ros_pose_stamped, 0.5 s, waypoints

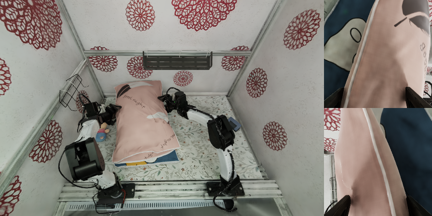R 519 50 176, 57 75 -34, -17 -30 -94, 75. L 418 335 187, 72 -48 -51, 35 -39 85, 82. Camera -135 61 882, 65 -2 -76, -2 -100 1
right_pose: {position: {x: 0.5193, y: 0.0498, z: 0.1763}, orientation: {x: -0.780, y: 0.244, z: -0.196, w: 0.541}}
right_gripper: {position: 0.0747}
left_pose: {position: {x: 0.4182, y: 0.3352, z: 0.1866}, orientation: {x: 0.791, y: 0.359, z: 0.263, w: 0.420}}
left_gripper: {position: 0.0821}

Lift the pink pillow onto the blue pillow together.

right_pose: {position: {x: 0.5098, y: 0.0790, z: 0.1641}, orientation: {x: -0.768, y: 0.210, z: -0.191, w: 0.574}}
right_gripper: {position: 0.0740}
left_pose: {position: {x: 0.4129, y: 0.3182, z: 0.1839}, orientation: {x: 0.790, y: 0.323, z: 0.258, w: 0.454}}
left_gripper: {position: 0.0799}
